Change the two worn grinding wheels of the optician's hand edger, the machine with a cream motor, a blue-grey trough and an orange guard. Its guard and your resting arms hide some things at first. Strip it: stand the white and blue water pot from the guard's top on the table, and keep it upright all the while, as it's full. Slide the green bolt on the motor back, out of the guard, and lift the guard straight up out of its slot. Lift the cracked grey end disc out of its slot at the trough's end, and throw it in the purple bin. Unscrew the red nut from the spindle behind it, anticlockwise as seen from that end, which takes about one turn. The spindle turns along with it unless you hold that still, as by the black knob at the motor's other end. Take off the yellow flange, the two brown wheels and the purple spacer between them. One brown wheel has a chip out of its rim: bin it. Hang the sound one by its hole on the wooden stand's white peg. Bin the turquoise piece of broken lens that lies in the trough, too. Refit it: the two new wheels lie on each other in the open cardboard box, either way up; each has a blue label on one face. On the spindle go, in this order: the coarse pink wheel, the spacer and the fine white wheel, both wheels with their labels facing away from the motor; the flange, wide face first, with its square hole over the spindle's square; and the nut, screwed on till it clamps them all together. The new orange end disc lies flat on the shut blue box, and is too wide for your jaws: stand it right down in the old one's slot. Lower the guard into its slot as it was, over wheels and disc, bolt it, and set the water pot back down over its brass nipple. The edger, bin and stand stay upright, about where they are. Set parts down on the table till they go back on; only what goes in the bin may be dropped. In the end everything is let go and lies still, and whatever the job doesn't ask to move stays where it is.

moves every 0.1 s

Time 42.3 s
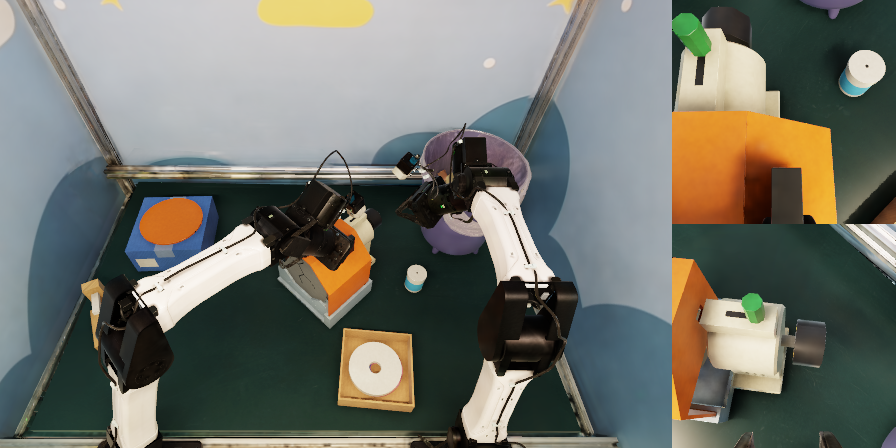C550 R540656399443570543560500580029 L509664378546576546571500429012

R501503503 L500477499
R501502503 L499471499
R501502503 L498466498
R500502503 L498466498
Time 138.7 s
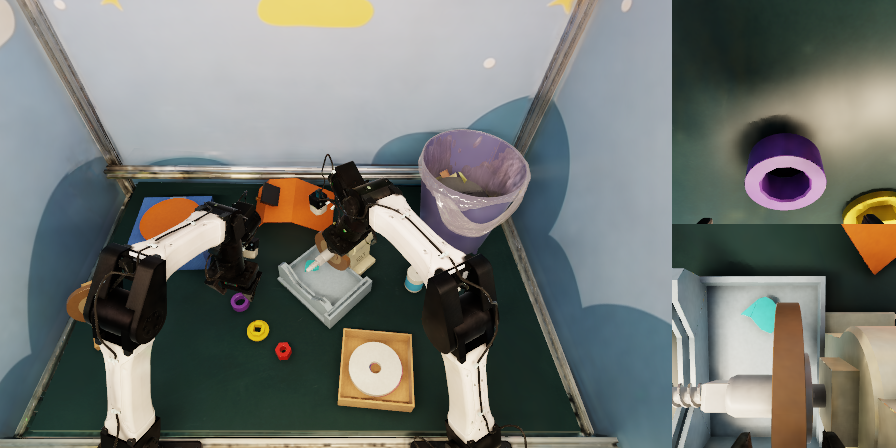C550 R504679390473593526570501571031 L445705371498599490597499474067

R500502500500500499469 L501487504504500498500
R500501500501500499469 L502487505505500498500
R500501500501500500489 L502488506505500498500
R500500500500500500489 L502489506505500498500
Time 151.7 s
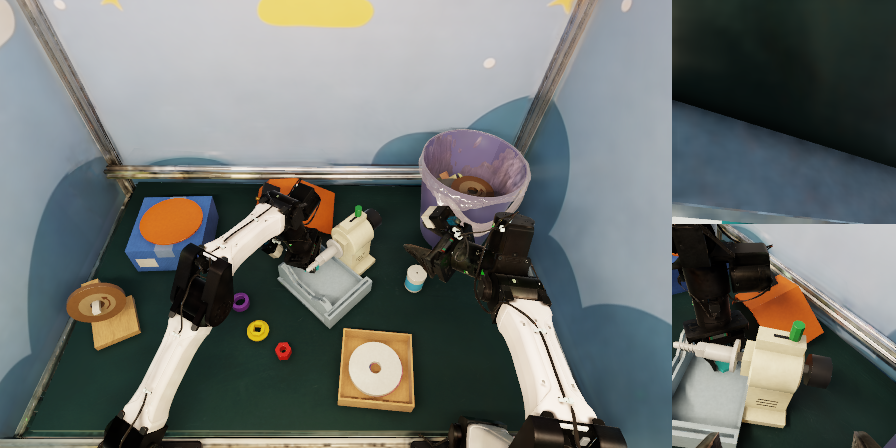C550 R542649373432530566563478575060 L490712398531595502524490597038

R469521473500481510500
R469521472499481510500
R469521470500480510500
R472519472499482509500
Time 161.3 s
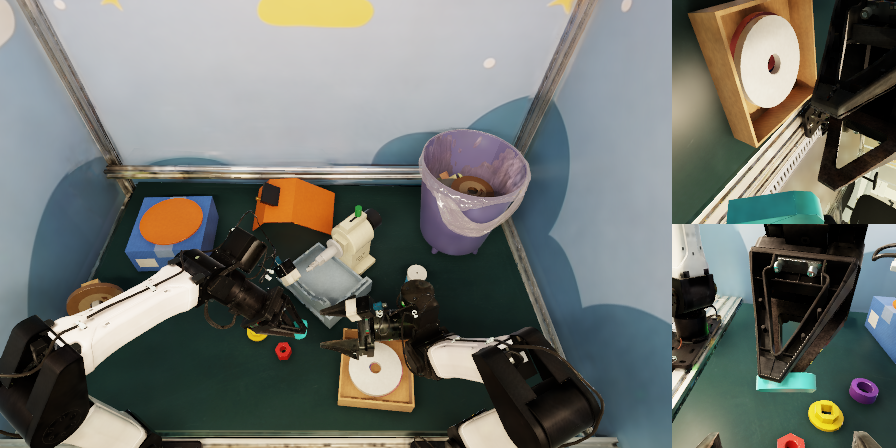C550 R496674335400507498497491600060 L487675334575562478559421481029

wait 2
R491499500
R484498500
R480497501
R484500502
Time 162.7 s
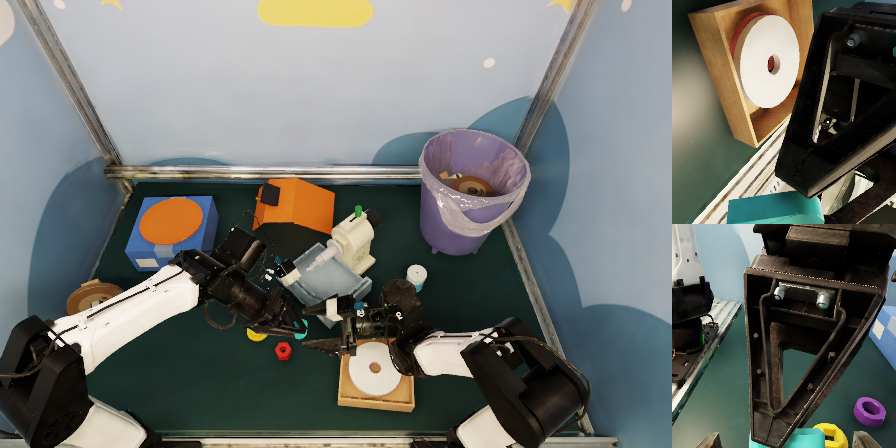C550 R488672335400506497496490599060 L487675334576562478559421481029

R491504502
R494504503
R496503502
R496503502
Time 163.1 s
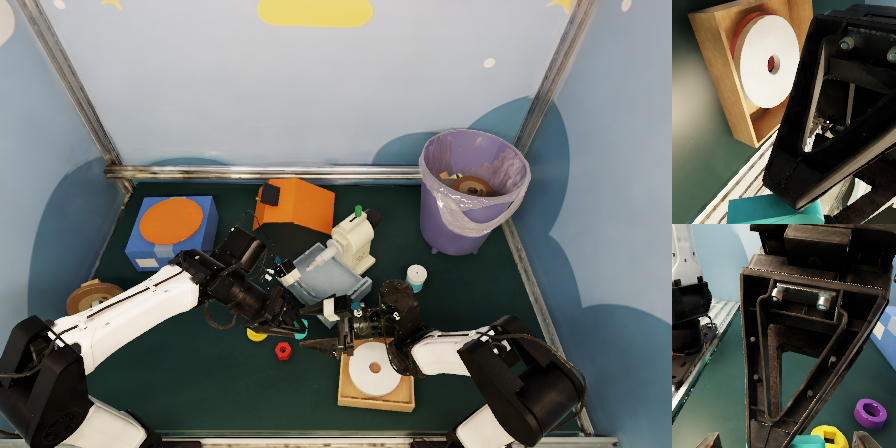C550 R487673335400506497496490599060 L487675334576562478559421481029

R496503502
R496503501
R497503501
R498502501
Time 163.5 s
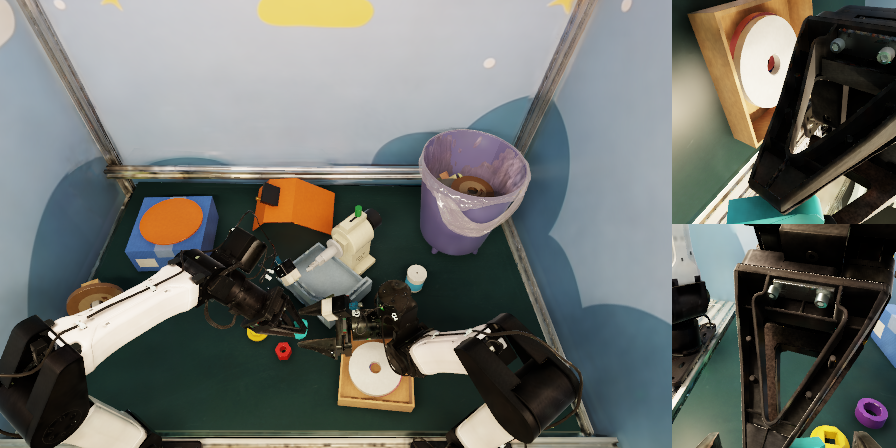C550 R486673335400506498497491600060 L487675334576562478559421481029

R499501501499500500460
R500500500500500500460
R500500499500500500460
R500500500500501500466
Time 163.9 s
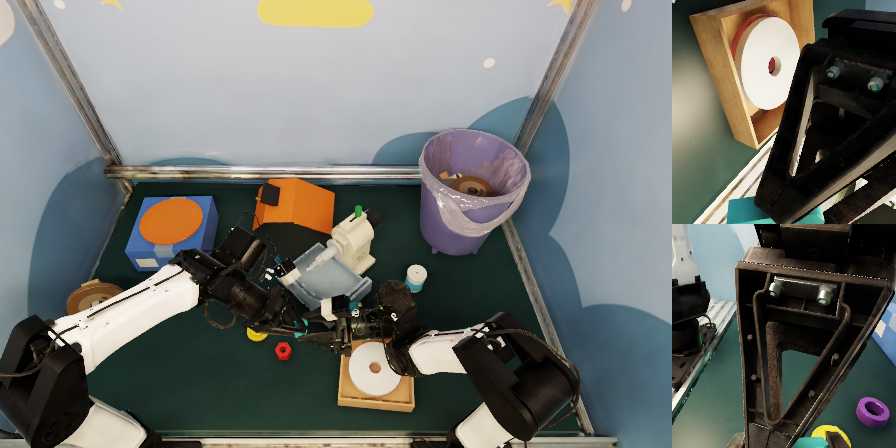C550 R486674335400506497497491600035 L487675334575562479559422481029

R500500500500500500466
R500500500500501500466
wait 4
L500500499500500500514
L500500499500500500514
L500500499500500500513
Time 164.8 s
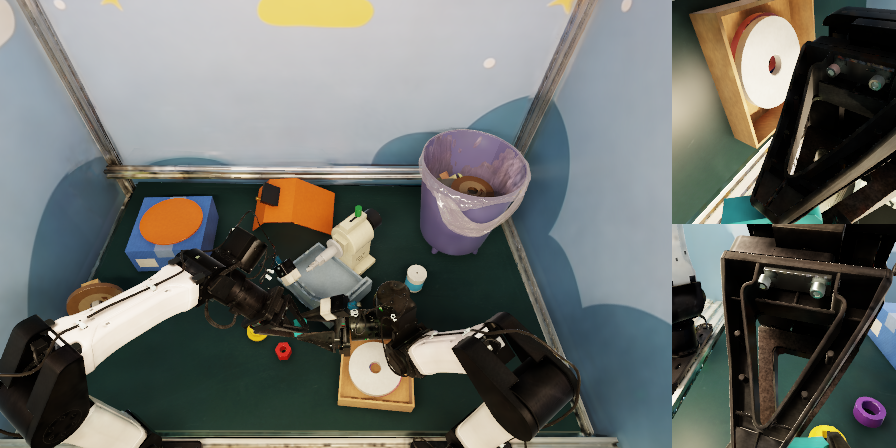C550 R485674336400506499499491600035 L487675334575562478559422482041

hold
R502500497
R502500497
R502500498
R501500498
R501500497 L490493503
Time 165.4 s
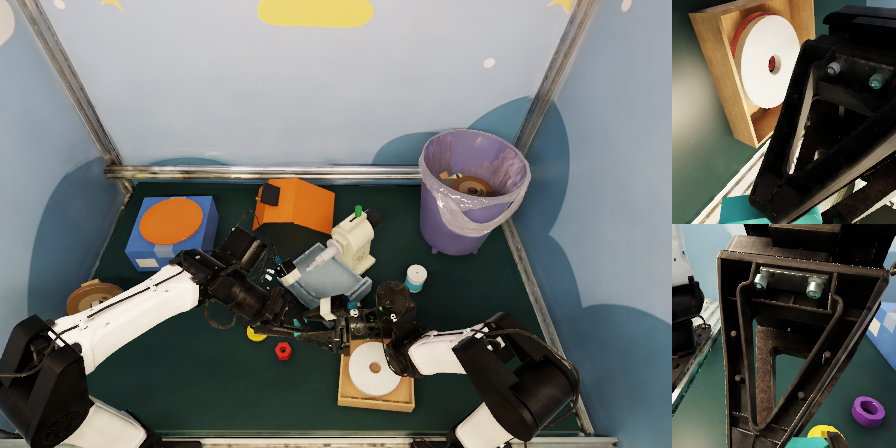C550 R485674336400506499499491600035 L487675334575562478560422482041

R501500498 L481486507
L474479508
L471474508
R509493509499505499490 L480482500
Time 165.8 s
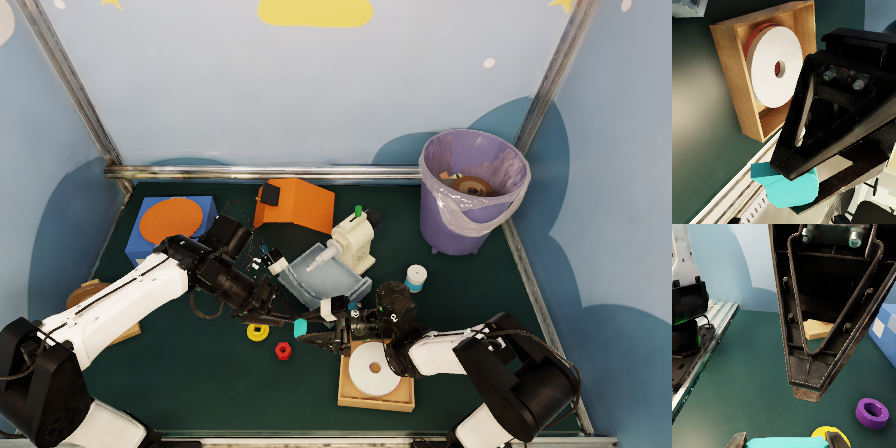C550 R485673335400506498497491600035 L481670338575563481561422483041

R518485519498511499490 L489490494499503498500
R525479527497515499490 L495495492499503498500
R527480531494518499490 L497495495500502498500
R527485533491519498490 L498495497
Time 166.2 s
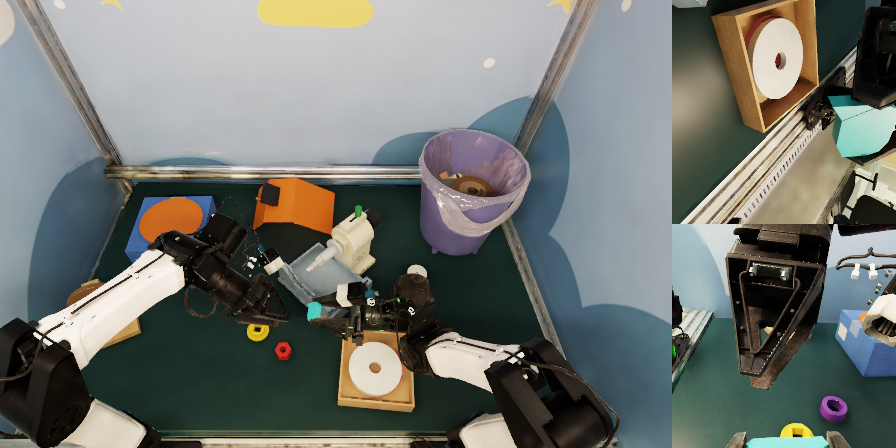C550 R493665341401505511511490599035 L478669337575563479561422482041

R525487533490519498490 L498495497
R526485534491519498490 L498495498
R527483535491520498490 L499496499
R525484533492519498490 L499497499
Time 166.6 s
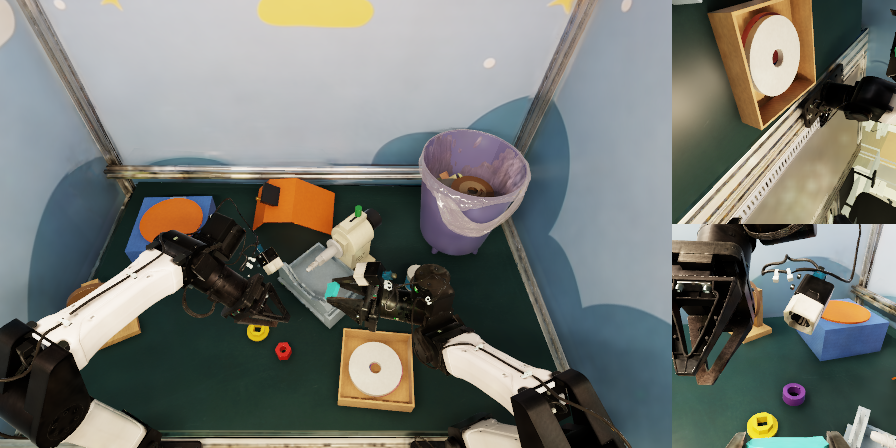C550 R502659350404506529528496596035 L478668336575562478559422482041

R527485533492520498490 L500498499
R529486534491521498490
R527488532491519498490
R529485532492520498490 L509506499502503505500
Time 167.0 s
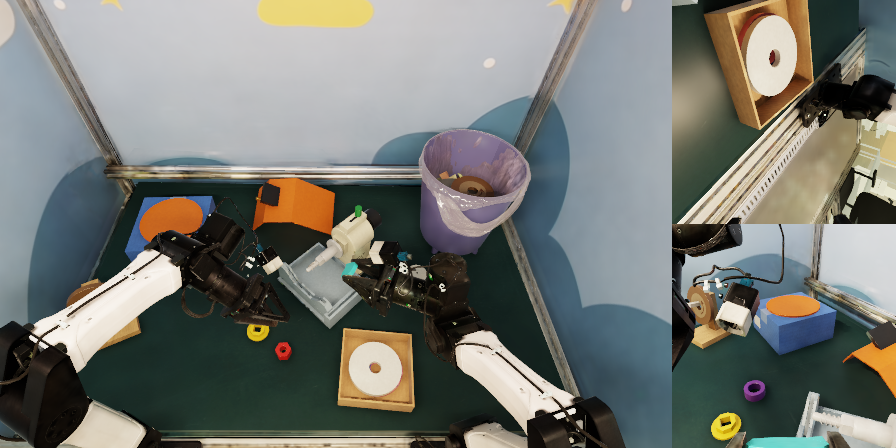C550 R509655357410509543544500590035 L478667336576562478559421481041

R530484532492520498490 L518511498506506509500
R529486529493519498490 L521513500507507511500
R530484530493520498490 L524518502508507513506
R532483530493520497490 L523522507509505515506
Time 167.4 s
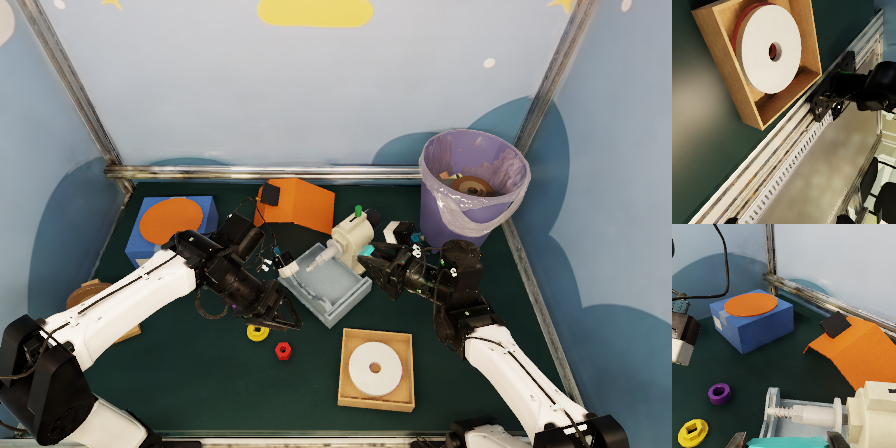C550 R517650365419514557558503581035 L483668334570567476561426472044

R530483528493519497490 L521522508509504515500
R532480528494520497490 L523521508510504515500
R533481528493520497490 L523521510511504515500
R533482528493520498490 L522521509511504515500
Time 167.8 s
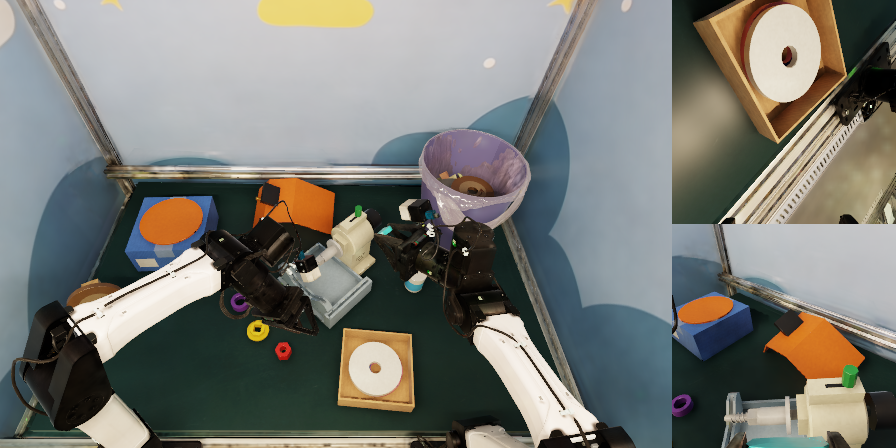C550 R526644372431519570572505569035 L490673333560577477566437460046

R534481529493520498490 L521522508510504515505
R535485531492520497490 L520522508510504516505
R536487532491520497490 L519522507510503516500
R537486532492520497490 L519522506510504516500
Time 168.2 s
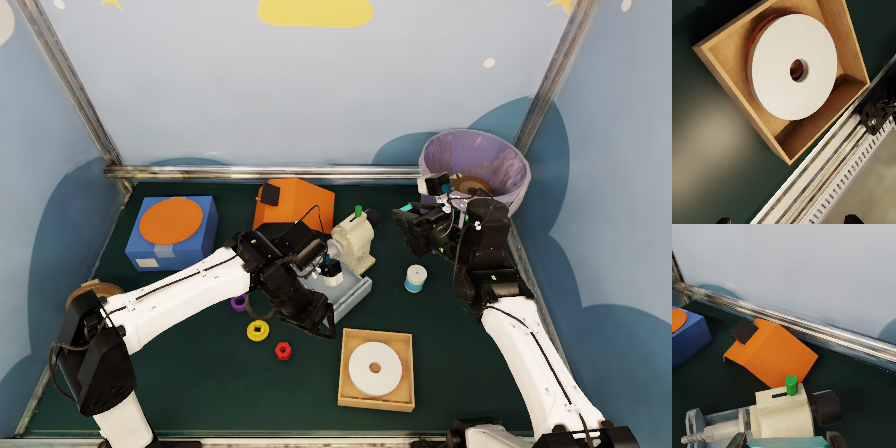C550 R535636380445523580583506555035 L498676334549585481569448449051

R538487532492520497490 L518523505510504517500
R539487532492520497490 L519523505510504517500
R529493524493515498490 L511520505508502514500
R530495524493515498490 L510520504508502514506
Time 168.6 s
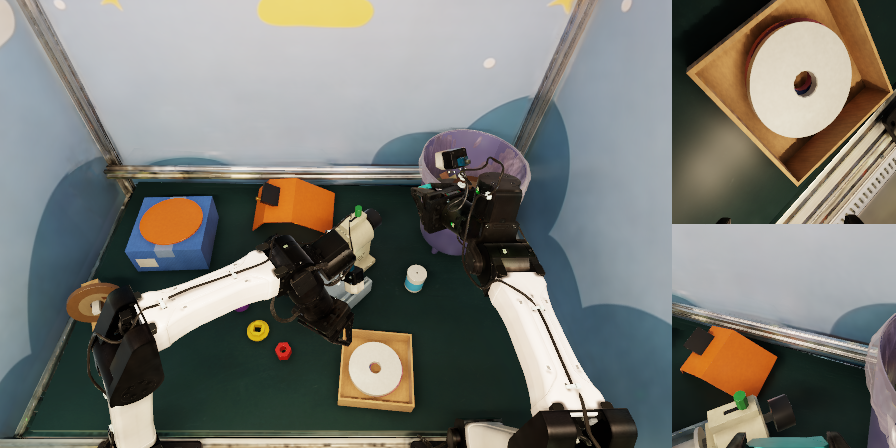C550 R545630389460528587591506540035 L505680333539591485570461440051

R532496526493515498490 L511520505509503514506
R538492532493518498490 L518521506510504515500
R530495525495514498490 L513520503508504513500
R530497524495514498490 L511521502508504514500
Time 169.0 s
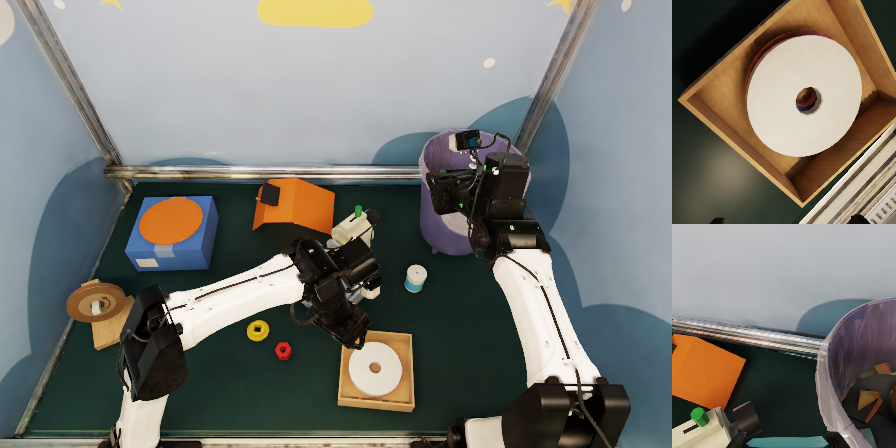C550 R554627396472534590596506527035 L511683333529595490570472434056

R533498526494514498490 L511521503509504515500
R540495533494517498490 L516522504511506516500
R543498535494518498490 L517525502511507517505
R543502533493518498490 L515526501511507518505
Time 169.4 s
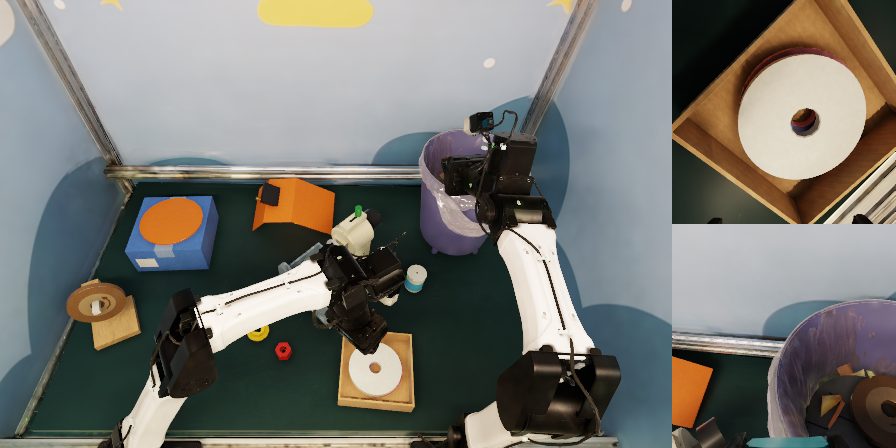C550 R564625405485538591599505514035 L519686334520598496567483428059

R543505533493517498490 L513525502511506518500
R532505524494513498490 L505521503509504515500
R532506524494513498490 L497517503507502512500
R533506525494514498490 L491513503505501510500
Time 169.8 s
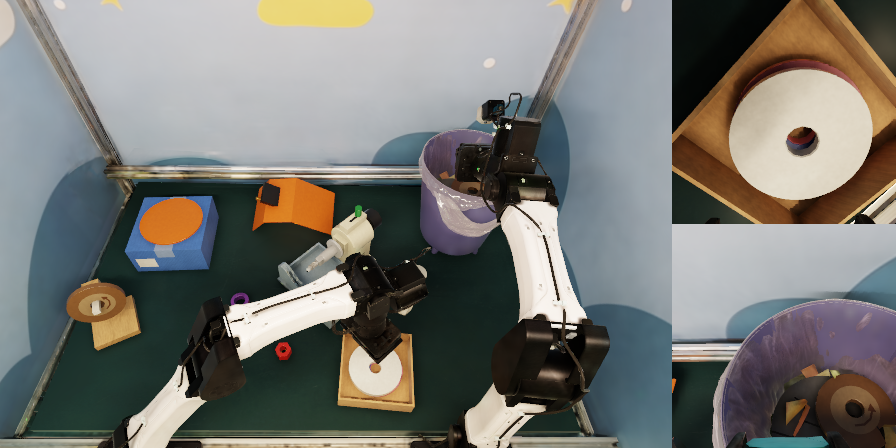C550 R573625413496543590600504502035 L522689333512599501564493424060

R537505529495515498490 L493511504504500507500
R532508522495513498490 L496511504504500506500
R525513519495510499490 L497511504503500505500
R519513519497507499490 L498511503503500505500
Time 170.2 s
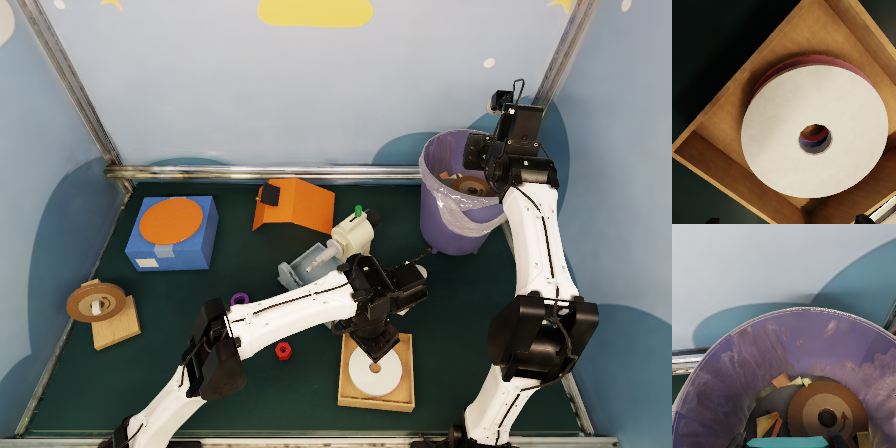C550 R580626419505547588600502493035 L521690334508600504564497424060

R516510521498506499490 L499509502502500504500
R516510520499506499490 L500504500
R515508518499505499490
R514507515499505499490 L501498499
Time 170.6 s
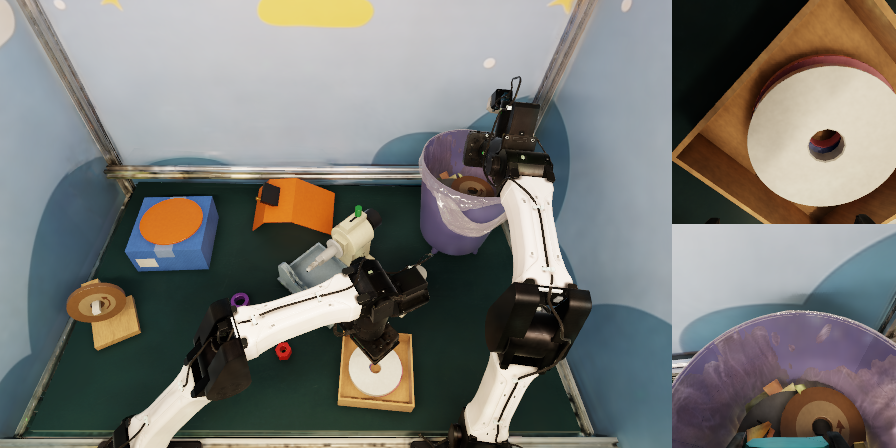C550 R582629423507548587600502491035 L521692334505600505564501423060

R513505514500505499490
R512506513500504499490
R512507514499504499490
R512506514499504499490
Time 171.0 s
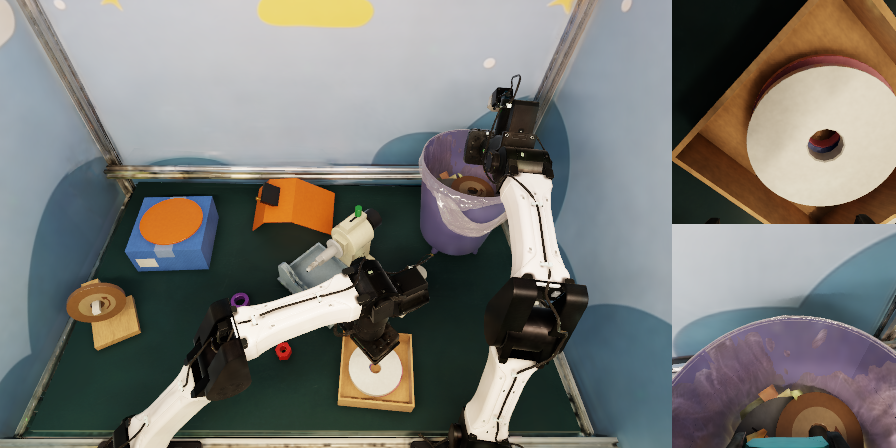C550 R583629426509548587599501490035 L521692334505600505564501423060

R511505512500504499490
R510506508499504499490
R509505506499504500490
R509505506499503500490
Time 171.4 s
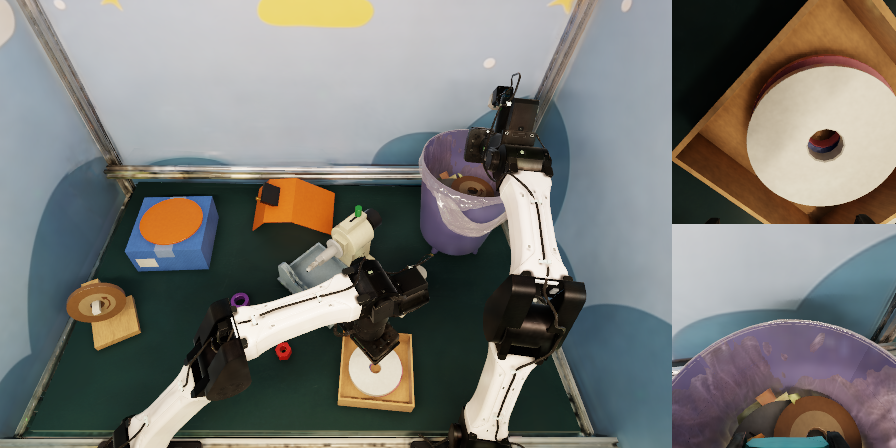C550 R584629427509548587599501489035 L521692334505600505564501423060

R509505507500503500490
R508506507500503499490
R507506506
R504502505
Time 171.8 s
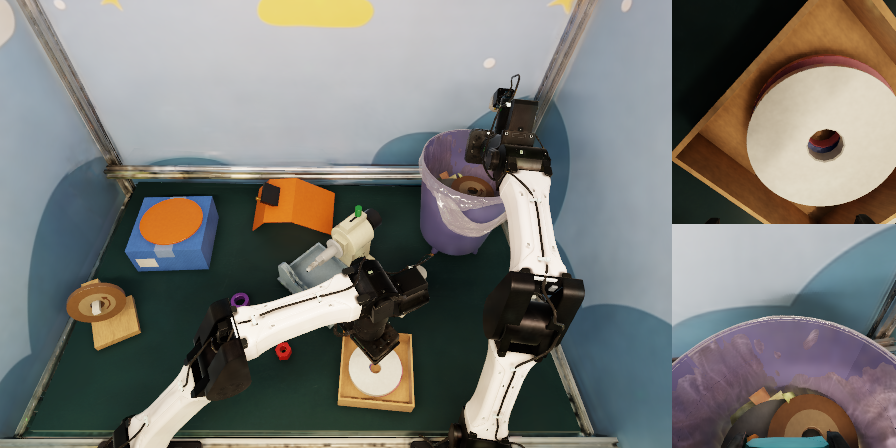C550 R585632428511550586599500487035 L521692334505600505564501423060

R502497503
R501494502
R501494501
R500496501
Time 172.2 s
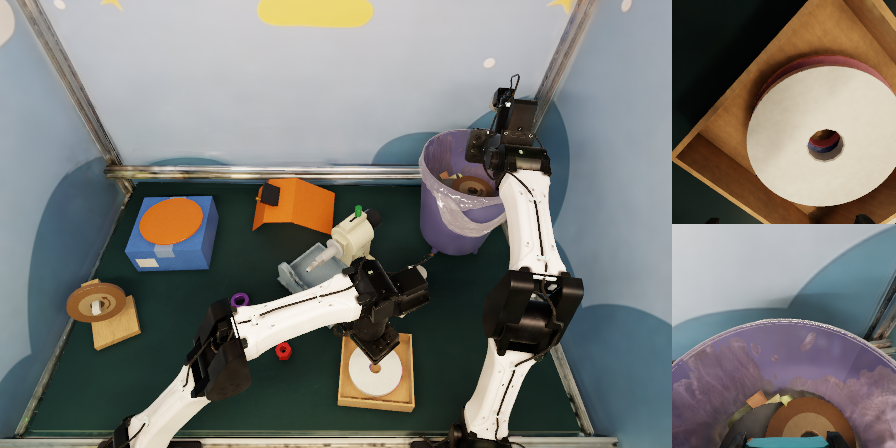C550 R586631429512549586599500486035 L521692334505600505564501423060

R500497500
hold
hold
hold
R499499499500500500526 L499510502
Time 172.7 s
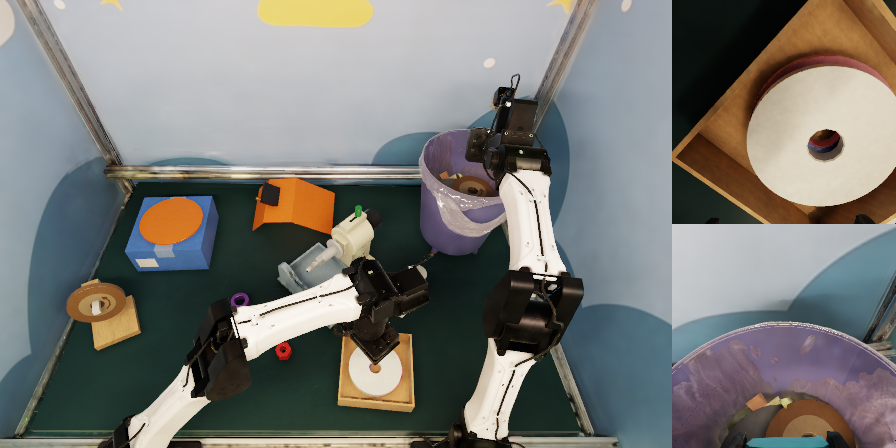C550 R586631429512548587599500486036 L521692334505600505564501423060

R499499499500500500526 L498522505500499499500
R499499499500500500523 L497533505
L500533505
R498489489 L504521508502499496500
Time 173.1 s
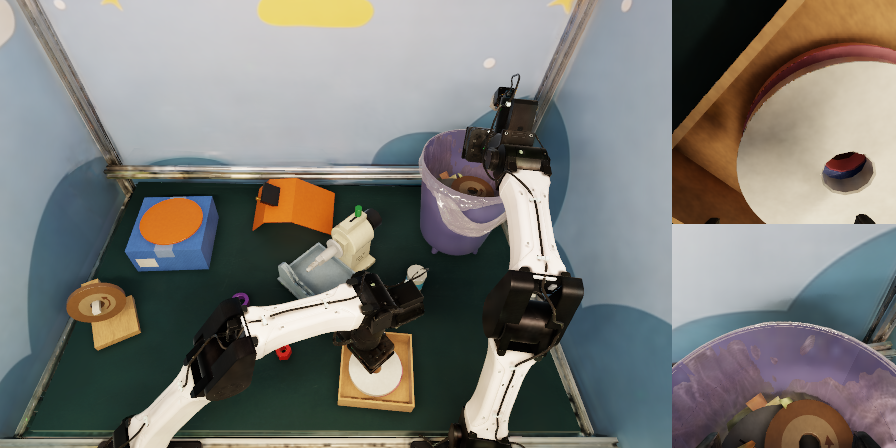C550 R586631429512548587599500486060 L519704334501600503564502423060

R496478478 L506512509502499495500
R496478478 L505505508502499495500
R493481466498494500500 L502504506501499497500
R490488456496488500500 L499505504
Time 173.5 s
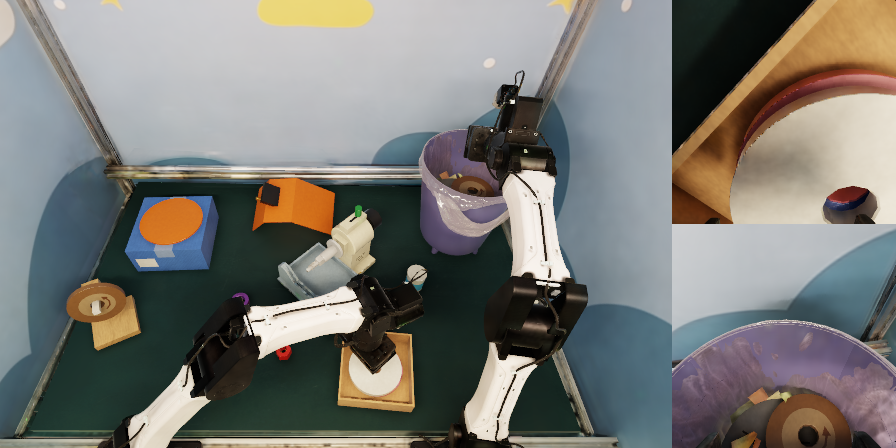C550 R586627424511548587599500487060 L521706335505600505564501423060

R490498457495486500500 L498504504
R486506455493483500494 L497505503
R481513456492480500494 L497505503
R479517457491480500500 L497506503
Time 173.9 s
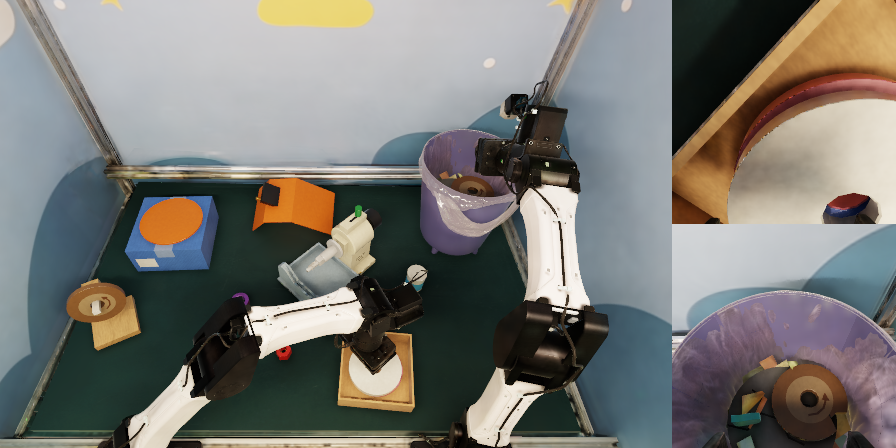C550 R585626413502550586600500497055 L521707335505600505564501423060

R478515454492478500500 L496508503
R477511451494477500500 L496510503
R477510451495478500500 L496510503
R476510449495477500494 L497508503
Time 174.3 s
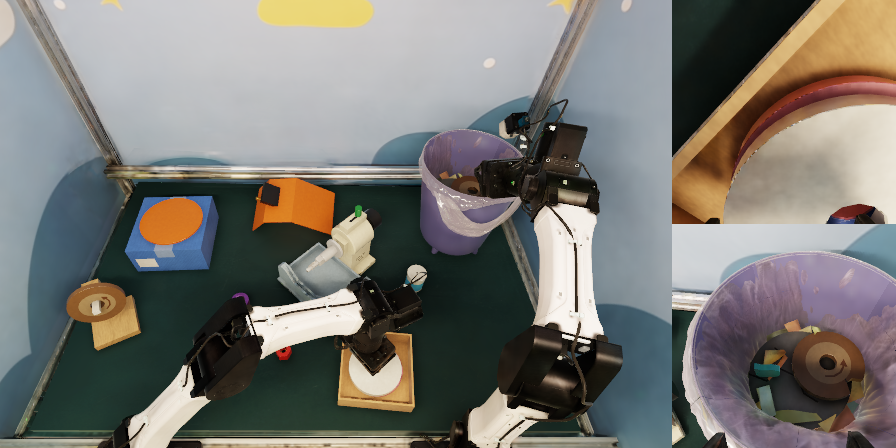C550 R582628401489555583599500514054 L521709335505600505564500423060

R474512449496476500494 L497506504
R475515451496476501500 L496506503
R475520450496476501500 L495506503
R474522451497476501500 L495506502
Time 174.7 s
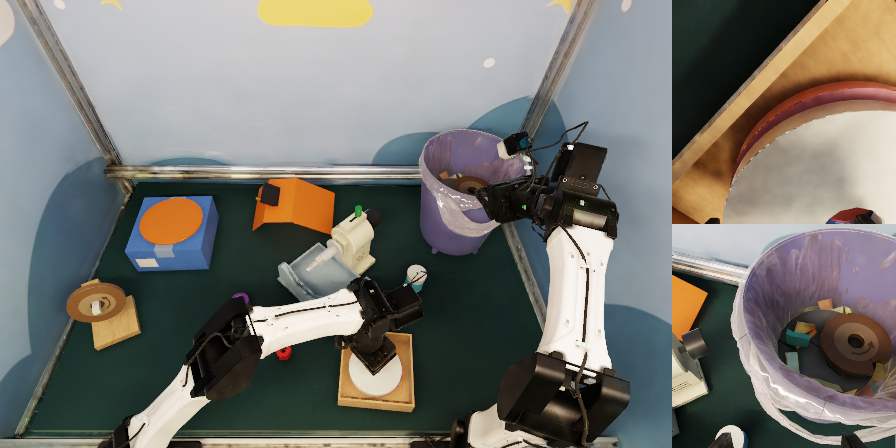C550 R578631386473556578594499533049 L521709335506600505564500423060

R474523451497476501500 L495506502
R473525452497476501493 L495505502
R473526453498476501493 L497502502
R473528454498477502500
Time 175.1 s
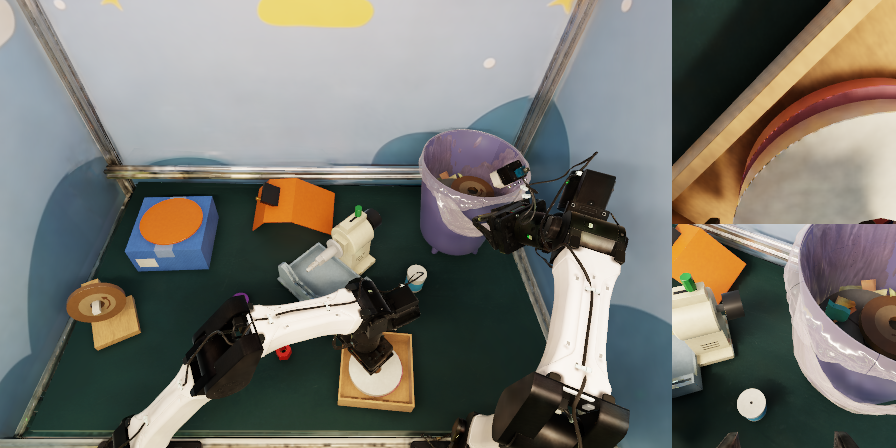C550 R575636376463557573588498547042 L520711336505600505565501424060

R476521463498481503500
R477517468498484503500
R478515471498485504500
R479517471498487504500
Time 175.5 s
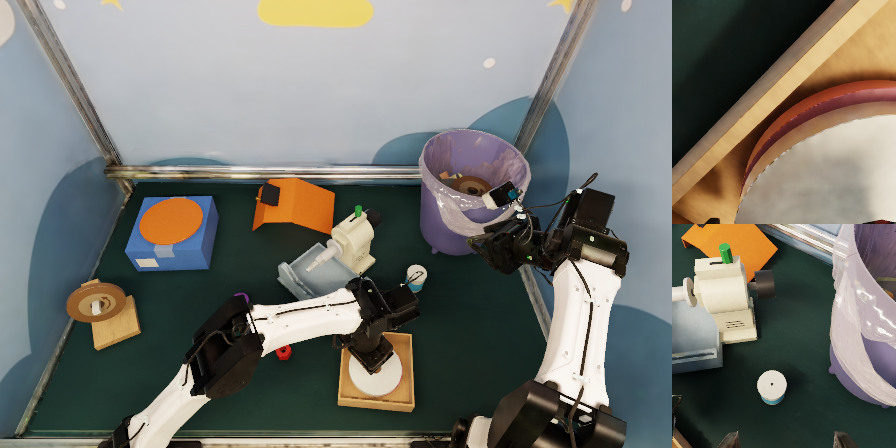C550 R572641368454558567581496558042 L520711336505600505565500424060

R481515473498488505500
R481512475498490505500
R483509478498491505500
R483509479497492505500
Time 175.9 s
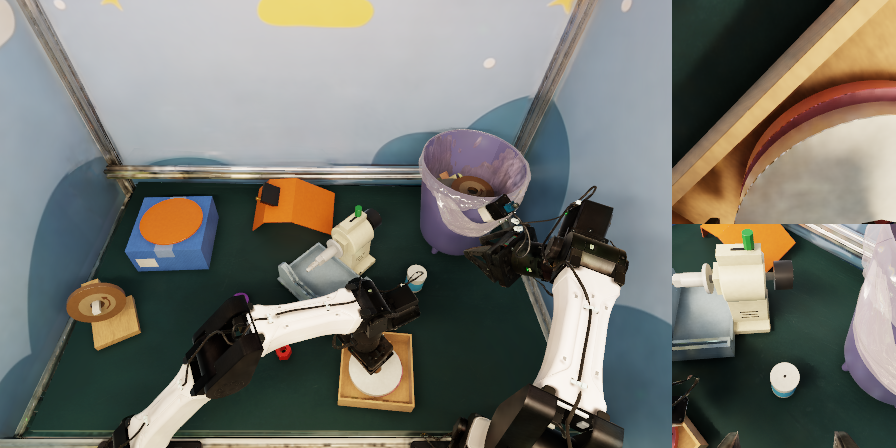C550 R570645364450558564577496564042 L520711336505600505565500424060

R484509480497492505500
R484509480497492506500
R485509480497493506500
R485507483497494506500
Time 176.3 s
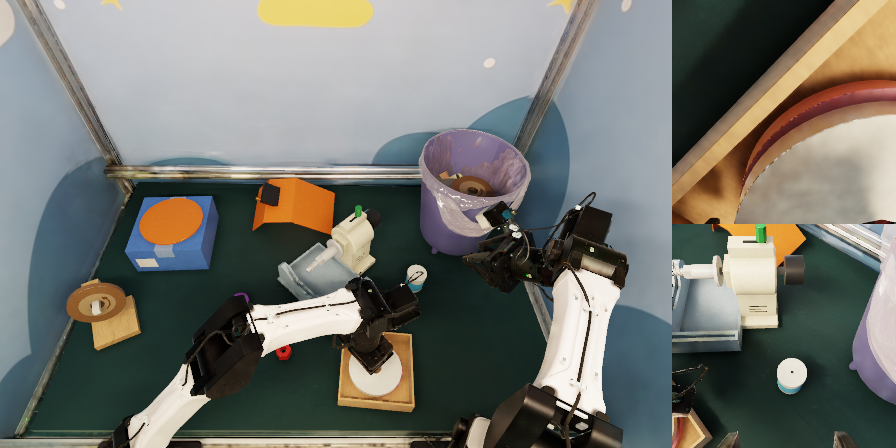C550 R569647362448559562574495567042 L520711336505600505565500424060

R486505485497495506500
R487503487497496506500
R487503487497496507500
R487503487496496507500
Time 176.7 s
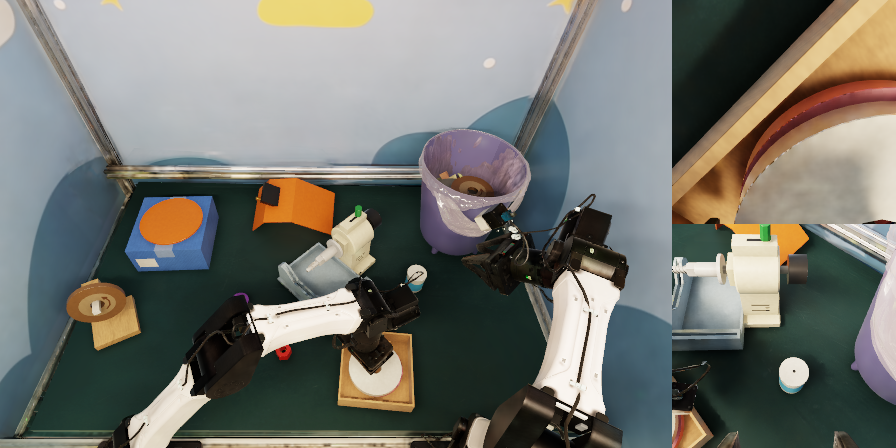C550 R569647361447559562573494568042 L520711336505600505565500424060

R487503487496497507500
R489503489497497505500
R492502492498498504500
R496500496
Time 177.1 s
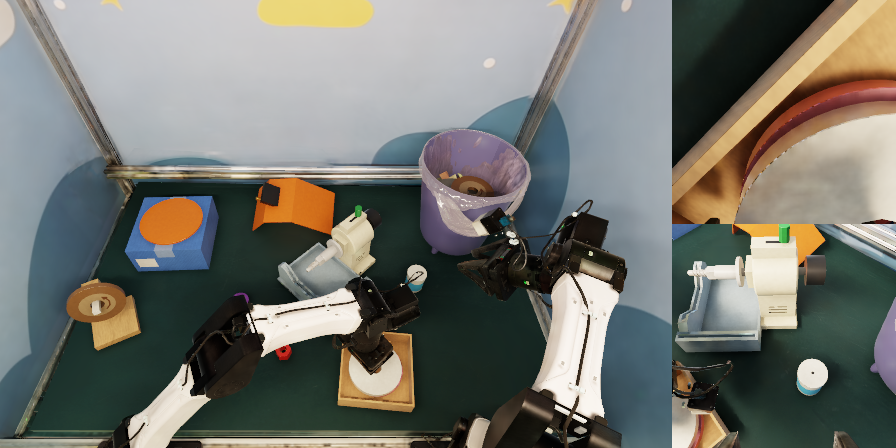C550 R566648358443557558571500570042 L520710336505600505565500424060

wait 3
R502501502
R502501502
R501501502
R501501502
hold
R501501501
hold
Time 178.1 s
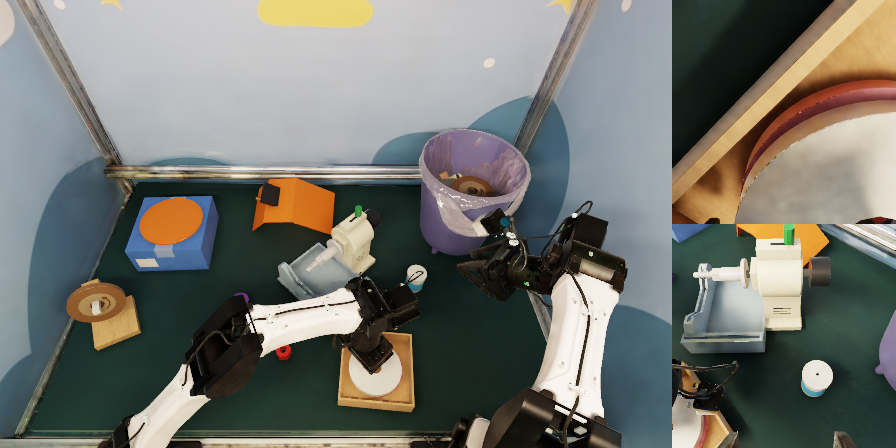C550 R565647358442557558571501570042 L520710336505600505565500424060

L501501499500500500460
L501500499500500500460
L500501500500500500460
L500501500500500500460
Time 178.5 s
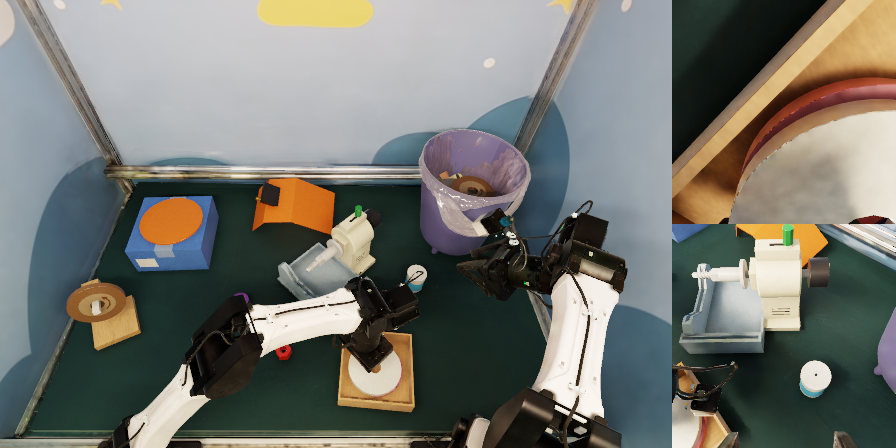C550 R565647358442557558571500570042 L520710336506600504565500424048

L500501500500500500460
L500488500
L500476500
L500464500
L501456501
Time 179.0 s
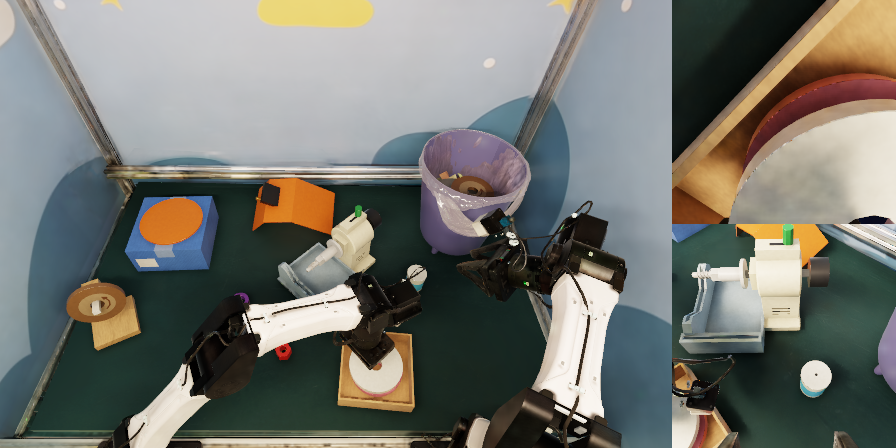C550 R565648358442557558571500570042 L520707336506600504565500424048

L485460500
L470465498
L467474498
L462481501500501500490
